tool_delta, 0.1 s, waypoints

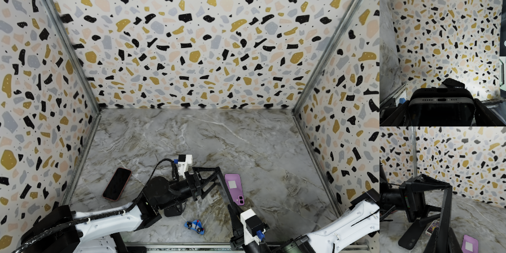R 131 597 213, -41 -2 91, 91 -10 40, 12. L 88 615 319, 92 -12 37, -10 -99 -7, 74. Camera 889, 1 76 65, 100 -1 0

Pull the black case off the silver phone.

R500481493506499502506 L499498498500499498481
